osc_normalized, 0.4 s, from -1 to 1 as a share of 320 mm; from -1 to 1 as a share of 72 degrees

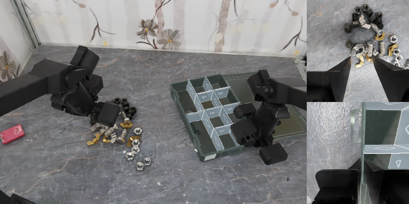R 294 -259 38, 0 0 -100, 94 35 0, 1. L 319 211 98, 28 -9 -96, -29 -96 0, 43. Camera -120 2 701, 64 5 -76, 8 -100 0

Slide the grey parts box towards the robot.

[-0.068, 0.034, -0.002, -0.005, 0.000, -0.014, 1.00, 0.018, 0.016, -0.009, 0.000, 0.007, 0.009, -0.10]
